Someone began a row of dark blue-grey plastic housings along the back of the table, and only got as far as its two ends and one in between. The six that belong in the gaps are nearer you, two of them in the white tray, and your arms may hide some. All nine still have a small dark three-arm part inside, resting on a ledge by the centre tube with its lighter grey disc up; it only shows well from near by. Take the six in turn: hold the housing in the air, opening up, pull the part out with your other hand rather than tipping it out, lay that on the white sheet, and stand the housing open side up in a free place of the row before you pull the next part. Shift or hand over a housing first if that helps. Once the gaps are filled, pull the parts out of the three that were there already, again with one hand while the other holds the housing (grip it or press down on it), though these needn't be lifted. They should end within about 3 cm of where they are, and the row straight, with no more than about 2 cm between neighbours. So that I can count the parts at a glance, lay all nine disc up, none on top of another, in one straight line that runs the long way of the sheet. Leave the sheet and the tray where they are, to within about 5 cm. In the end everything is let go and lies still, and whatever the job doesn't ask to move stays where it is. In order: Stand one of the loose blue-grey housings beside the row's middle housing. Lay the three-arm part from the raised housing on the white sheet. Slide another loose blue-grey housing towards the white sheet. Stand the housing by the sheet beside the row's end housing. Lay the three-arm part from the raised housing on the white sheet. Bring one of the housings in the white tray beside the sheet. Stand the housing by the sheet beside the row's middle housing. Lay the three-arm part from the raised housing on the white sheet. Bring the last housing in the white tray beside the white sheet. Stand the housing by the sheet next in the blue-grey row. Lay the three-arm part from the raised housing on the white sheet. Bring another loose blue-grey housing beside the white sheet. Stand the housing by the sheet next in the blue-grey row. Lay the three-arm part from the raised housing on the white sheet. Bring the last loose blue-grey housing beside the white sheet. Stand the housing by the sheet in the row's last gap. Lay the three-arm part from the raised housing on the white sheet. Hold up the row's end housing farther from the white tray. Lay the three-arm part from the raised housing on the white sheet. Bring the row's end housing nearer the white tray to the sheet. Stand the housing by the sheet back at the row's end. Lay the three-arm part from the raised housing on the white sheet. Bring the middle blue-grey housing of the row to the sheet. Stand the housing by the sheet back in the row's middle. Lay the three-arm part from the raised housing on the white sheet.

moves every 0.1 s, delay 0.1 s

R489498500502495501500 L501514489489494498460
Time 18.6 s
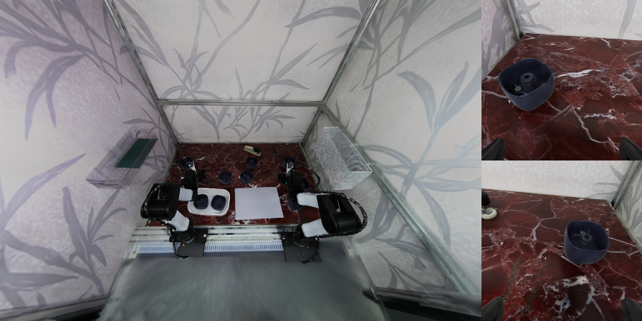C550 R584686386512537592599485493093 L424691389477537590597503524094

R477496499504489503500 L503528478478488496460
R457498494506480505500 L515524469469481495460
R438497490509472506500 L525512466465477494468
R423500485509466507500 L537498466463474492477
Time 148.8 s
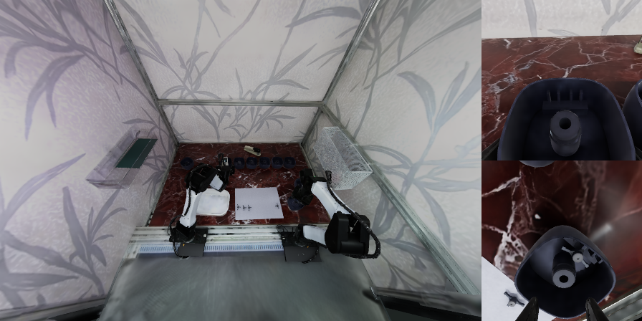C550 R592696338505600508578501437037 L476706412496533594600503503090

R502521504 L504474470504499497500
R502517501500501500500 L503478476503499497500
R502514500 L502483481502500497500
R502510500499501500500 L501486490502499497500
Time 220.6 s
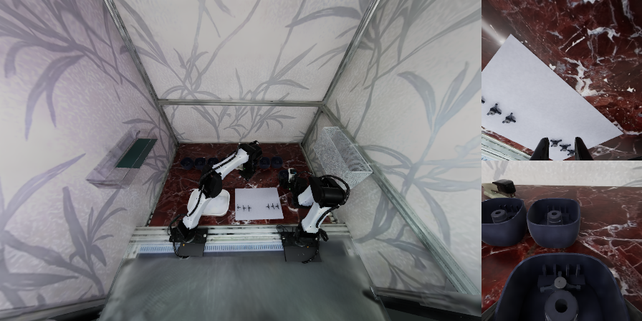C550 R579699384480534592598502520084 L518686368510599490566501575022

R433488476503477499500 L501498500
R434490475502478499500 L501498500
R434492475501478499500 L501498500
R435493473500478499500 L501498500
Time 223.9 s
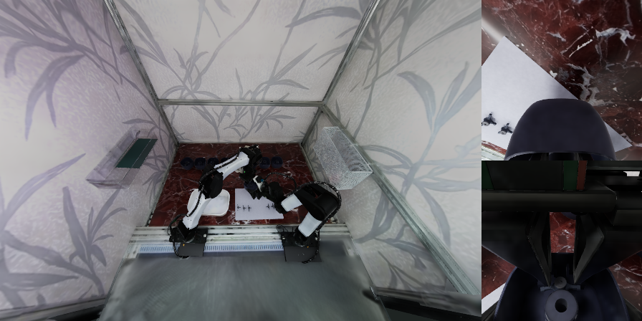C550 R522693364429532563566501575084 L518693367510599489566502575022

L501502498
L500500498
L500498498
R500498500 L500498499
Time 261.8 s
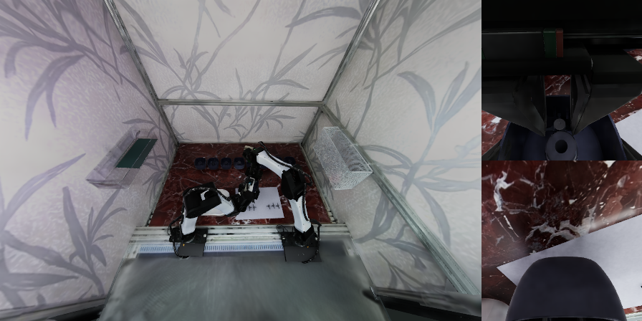C550 R524694368494599486593501464018 L523693364536530588593501462084

R500500500499500499493
hold
hold
hold
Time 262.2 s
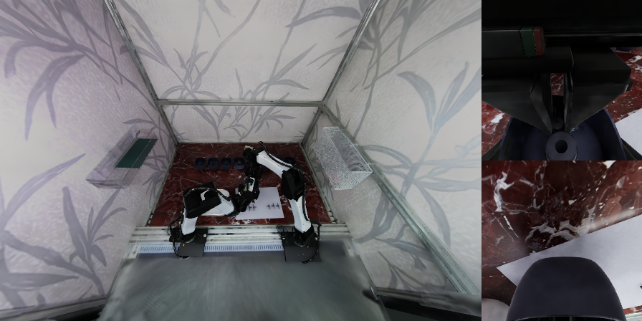C550 R524693368494599486593500464010 L523693363536530588593501462084

hold
R501503499
R501504499
R501504499
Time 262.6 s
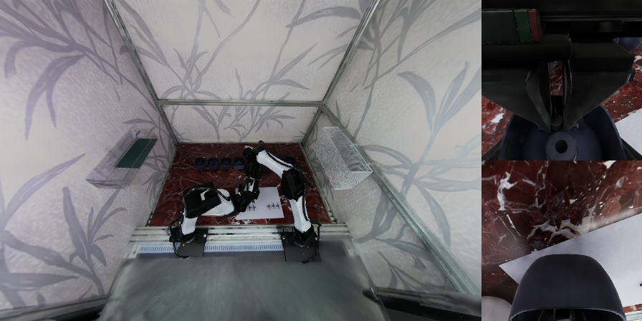C550 R524692368494599486593501464010 L523693363536530588593501462084

R501504499
R501504499
R500503500
R500502500
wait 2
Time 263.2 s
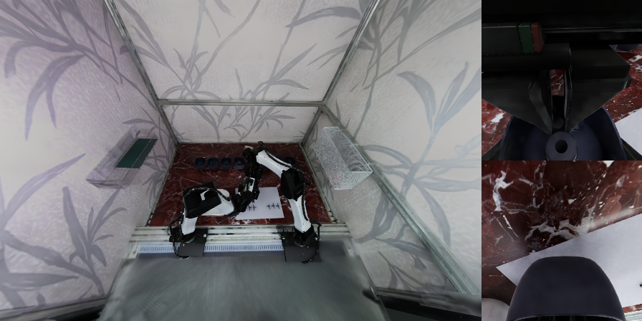C550 R524693368495599485593500464010 L523693363536530588593501462084

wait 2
R502497498
R503494496499500499500
R504486495 L500501500
R504477495498500499500 L500502500
R503472498 L500503500
R503472500500500500500 L499503500500499499500
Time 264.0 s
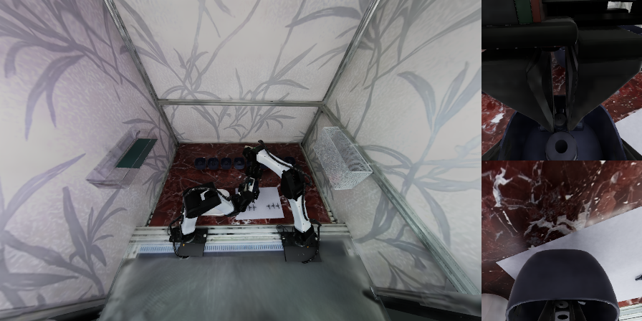C550 R524690367495599485593499464010 L523692363536530588593501462084

R505482502500499500500 L497503496
R506491504499497499500 L494503491500498499500
R508497506501488500500 L487499483
R511499508503478501500 L482492476501497500500
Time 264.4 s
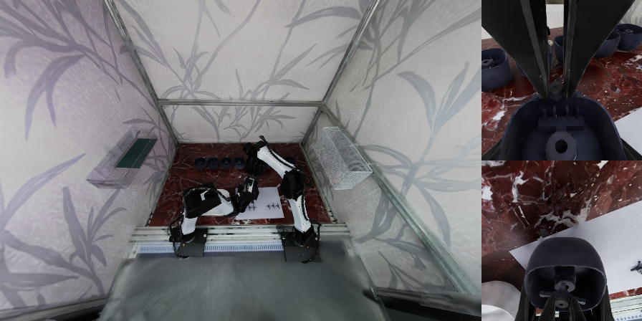C550 R523683369494599486594501465010 L521694362536531588593501462084

R514506496504461501500 L473481473501497500500
R516512486505446501500 L464476475500497502500
R518516473505434500500 L451478486499496504500
R517510471507428503500 L443482495498495506500
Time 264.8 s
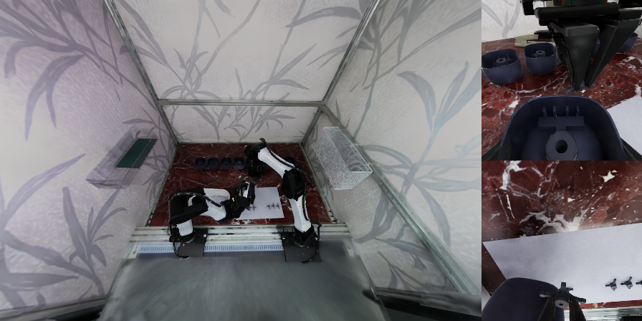C550 R529689366500599483600500499010 L514686353537528589592499462084

R513506470508424504500 L438492507498494506500
R512507470507423504500 L435500517498493506500
R512511470506424504500 L436509523497495507500
R513515469505424503500 L439513524497497507500
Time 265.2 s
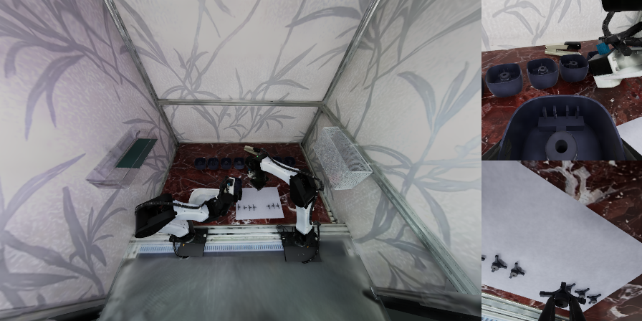C550 R535693353510599487577501564010 L493678357528526592596496471084

R513518469504429503500 L441513525497498506500
R512519470504433503500 L444512525497499506500
R508520477504448503500 L445508526498500504500
R505521483504461503500 L447504527499500503500
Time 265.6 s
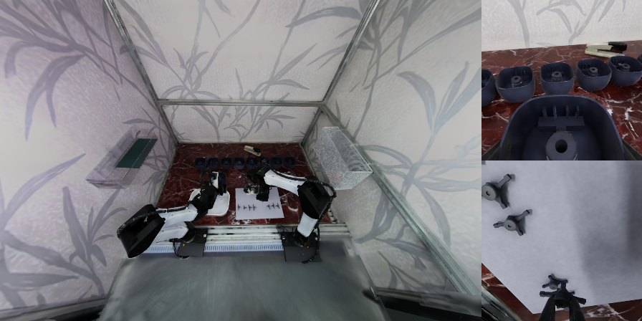C550 R541700340515599495520502598010 L468680367515528595599499485084

R501520492503478503500 L446502527500500502500
R501519496503489503500 L447498529501500501500
R500514499502495503500 L446497530502499501500
R500511498502497502500 L445495533502499501500
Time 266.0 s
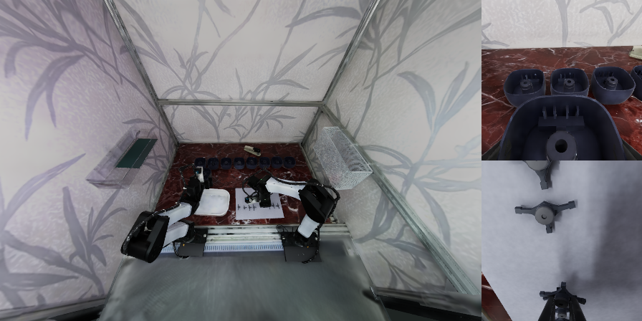C550 R543707336515599499498502600010 L443682376501531595600500499084

R500508498501497501500 L445486538506498501500
R502507497 L442480542508497502500
R503506496 L446487545509498503500
R504506495 L449496546509498503500
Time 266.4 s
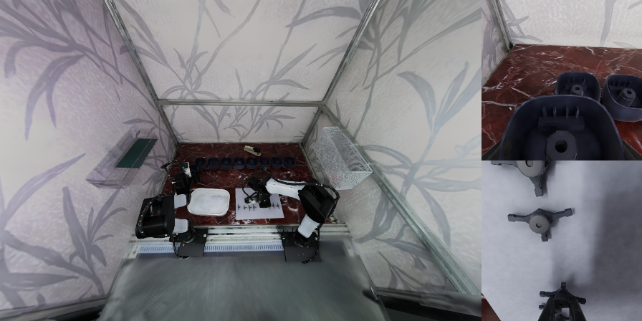C550 R542708336514599501497500600010 L419684385489532594599500512084

R504505495 L462512546507499502500
R504505495 L470522544506500502500
R504504495 L482520536504502502500
R504504495 L487515527503502502500
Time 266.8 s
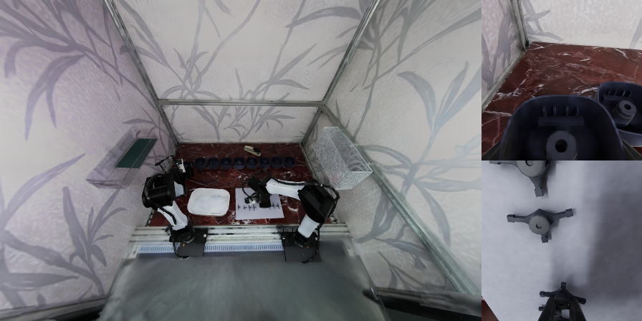C550 R543709336514599501497500600010 L405696398484534593598499518084

R503503496 L494501517504502502500
R500501498 L498495512505502502500
L499495508504503502500
L500497507503503501500
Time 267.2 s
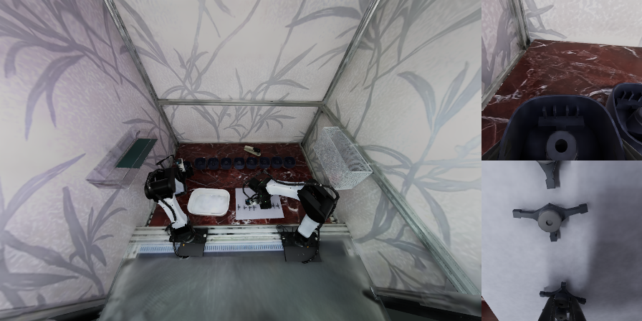C550 R543710335514599500495501600010 L403696401483532593598499518084

L500499507502503501500
L500499507502502501500
L500499506
L500498503
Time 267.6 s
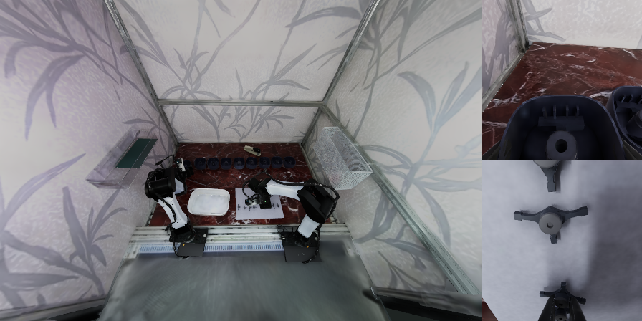C550 R543710335514599500495501600010 L403696402484531594599500517084

L500498502
hold
hold
hold
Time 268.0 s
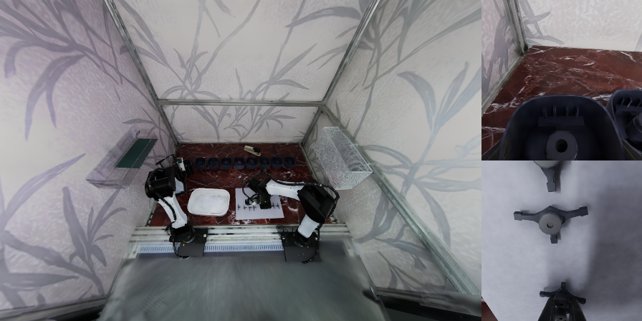C550 R543710335514599500495501600010 L403696403485530594599500516084

hold
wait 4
R500500499499500499528
R501500499499500499528
R501500500499500499517
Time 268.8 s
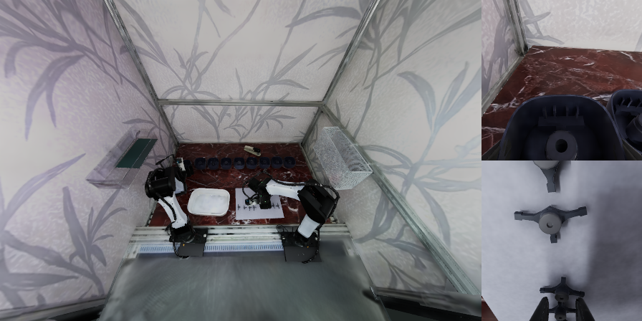C550 R543710335514599500495500600029 L403696403485530594599500516084

R501499500
R502495498498501499500 L501501502
R503491496498501498500 L501502505500500500500
R500483504498507501500 L500507511
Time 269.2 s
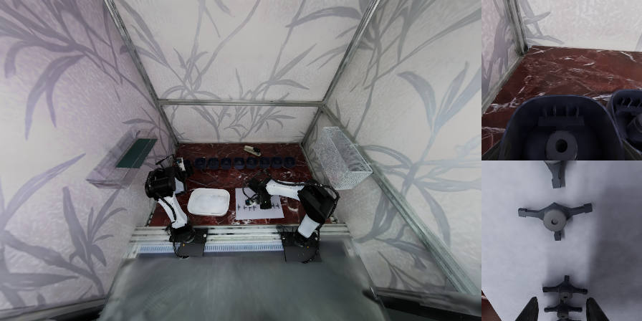C550 R544709334515599499495502600037 L403696403485530594599500516084

R496476513499513505500 L500511515
R488473534501526511500 L499513519
R484475550502537516500 L499511520
R481480565504547520500 L501506521
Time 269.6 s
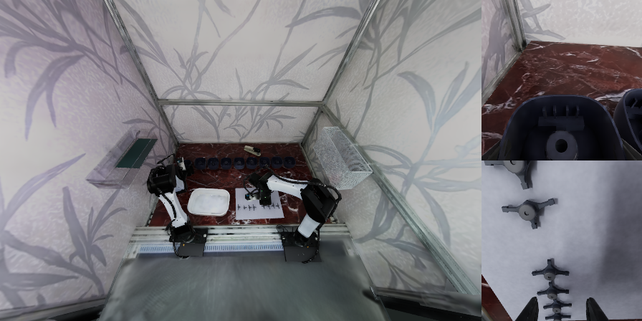C550 R542701343508600500513499599037 L402701408485532594599500516084

R480489572505552521500 L501503520
R480494576507554520500 L501501516
R479493582510555520500 L501502512
R480490585515556519500 L502503506
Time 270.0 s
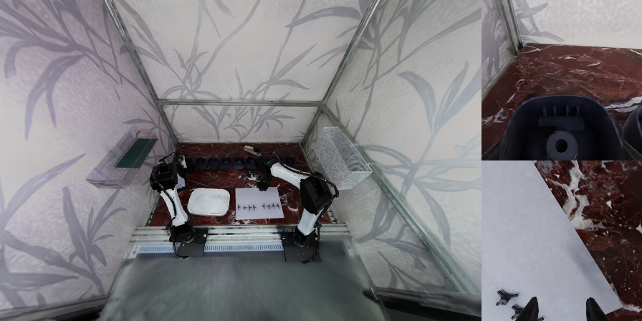C550 R539697363495600506555498583037 L401703413486530594599500515084

R482488588518557518500 L503503503
R484488587520556515500 L503501502
R486488588522556512500 L503499502
R488489583522551509500 L503499502
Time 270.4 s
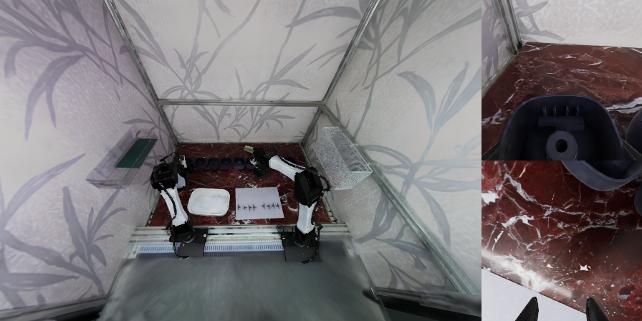C550 R534694388490596528592498539037 L401704414486530594599500515084

R490489577521546506500 L503499502
R490491562517533505500 L503499502
R488493547514521504500 L502499501
R491496527509512503500
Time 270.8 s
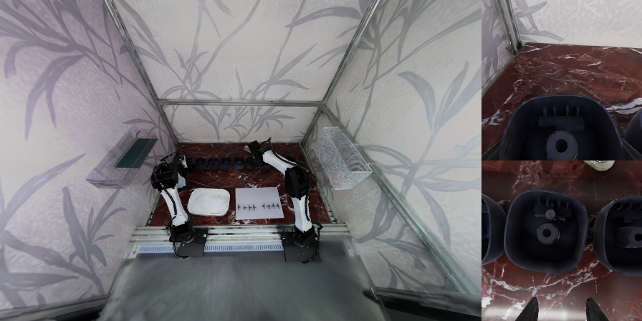C550 R531692405499591542600498506037 L402704415485530594599500515084

R494498518506507502500
R496499513505505501500
R497499513505504501500
R497500512505503501500
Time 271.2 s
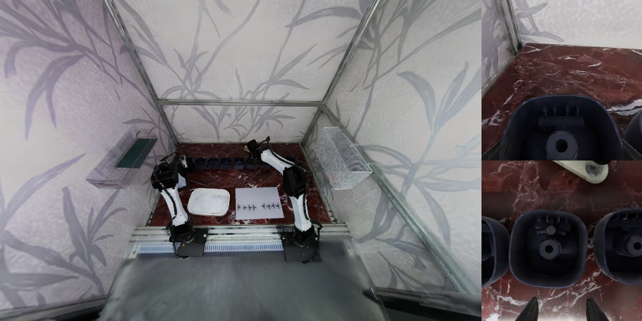C550 R530691408501589545600498500037 L402703415485530594599500516084

R496500512504502501500
R496500511504502502500
R496498510504501502500
R498497506503501501500
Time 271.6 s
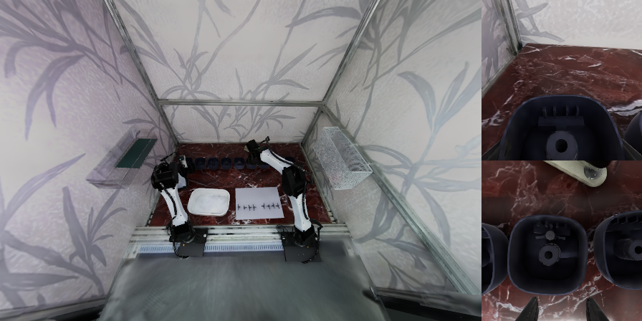C550 R530692410502589546600499498037 L402703415485530594599500516084

R498498504
R499499502
hold
hold
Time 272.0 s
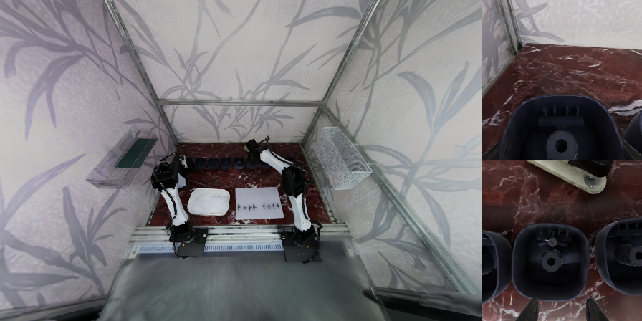C550 R529691411502587548600499497037 L402703415485530594599500516084

hold
hold
L500501500500501500514
L500500500500501500506
hold
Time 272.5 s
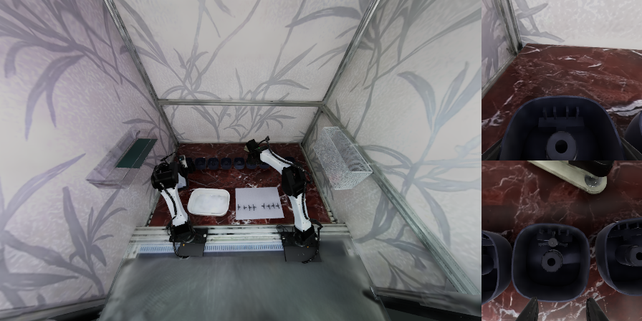C550 R529691411502587548600499497037 L402703415485530594599500516089

R500500499 L500502499
R501502503 L499500498
R502504506 L498497497500500500500
R499509513 L499493492
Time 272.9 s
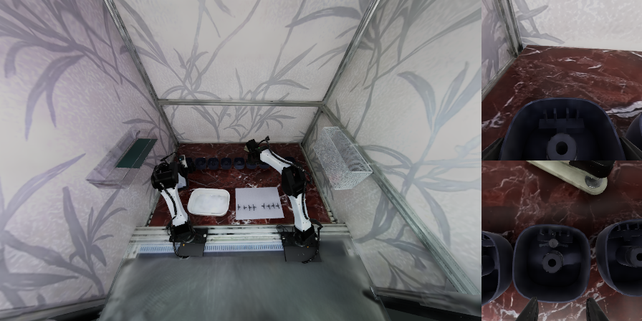C550 R529691412502587549600500497037 L402703415485529594599500516090

R497513519 L501490487
R495517521 L503486478
R496520519499500500500 L503480473
R500521511 L503480470
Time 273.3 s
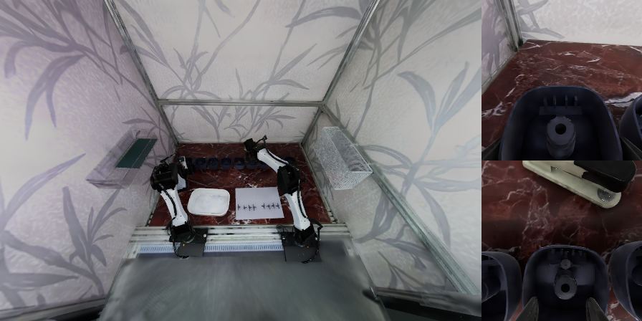C550 R525695418501586550600500497037 L403703410485531594599500516090

R503520507 L504483469
R505516504 L503487474
R505513504 L503488481
R506511502 L501488490502501501500
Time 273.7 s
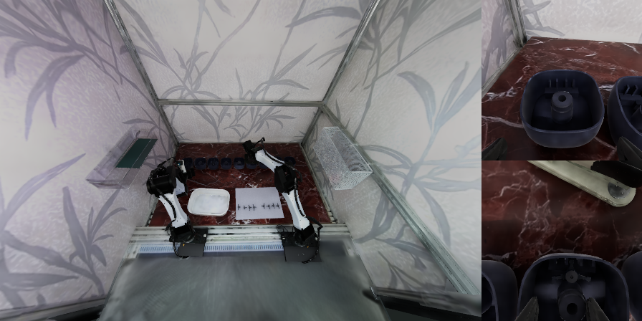C550 R524700420501587549600500497037 L404701401484532594599499517090

R508514498 L500489495
R508513497497500499500 L500491497
R509513495496500499500 L500493497
R509513493495499499500 L500493497
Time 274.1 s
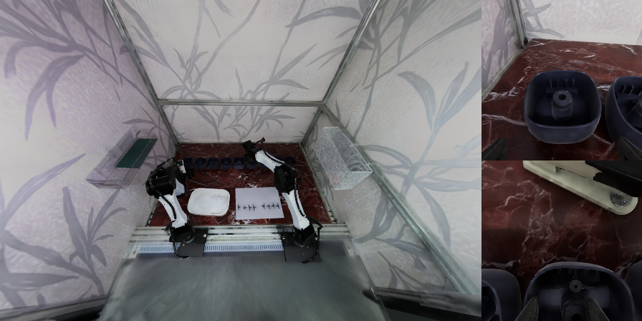C550 R524701422501585552600501497037 L404700400484531594599499517090

R509513493495499499500 L500493497
R509513493495499499500 L500495497
R509513493495499499500 L500498498
R509512492495500499500 L500501498
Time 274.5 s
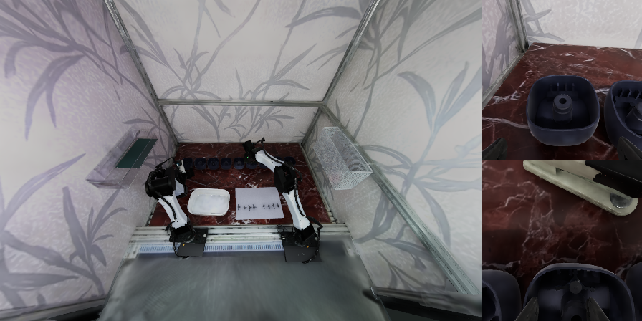C550 R524701422500585553600501497037 L404697400485529594599500516090

R508511490494500498500
R503505493496499499500
R497496500 L501502499
R497495502 L500502500
